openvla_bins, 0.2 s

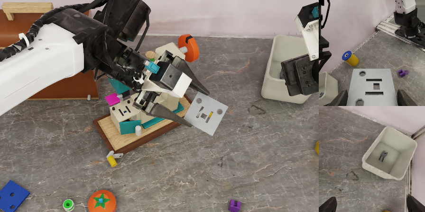R 295 -80 621, 2 -20 98, 95 -32 -8, 81. L 56 -1 523, 86 51 11, -50 86 -10, 57. Camera 681, 4 -59 -81

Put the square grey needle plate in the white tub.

122 140 114 133 128 121 226 134 126 134 134 133 130 129
